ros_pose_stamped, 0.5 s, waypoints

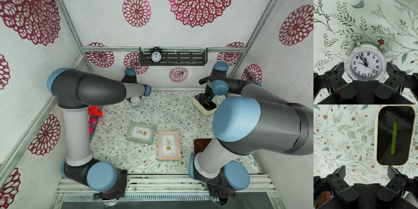R 475 -296 180, 0 0 -100, 46 -89 0, 85. L 616 238 43, -1 0 -100, 44 -90 -1, 85. Camera -129 59 876, 64 -1 -77, -1 -100 0
right_pose: {position: {x: 0.4753, y: -0.2963, z: 0.1803}, orientation: {x: 0.971, y: 0.237, z: -0.003, w: 0.000}}
right_gripper: {position: 0.0848}
left_pose: {position: {x: 0.6156, y: 0.2380, z: 0.0429}, orientation: {x: -0.974, y: -0.225, z: 0.004, w: 0.002}}
left_gripper: {position: 0.0849}

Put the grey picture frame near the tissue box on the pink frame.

right_pose: {position: {x: 0.4753, y: -0.2963, z: 0.1801}, orientation: {x: 0.971, y: 0.237, z: -0.002, w: 0.001}}
right_gripper: {position: 0.0849}
left_pose: {position: {x: 0.5921, y: 0.2375, z: 0.0928}, orientation: {x: -0.974, y: -0.225, z: 0.001, w: -0.002}}
left_gripper: {position: 0.0424}
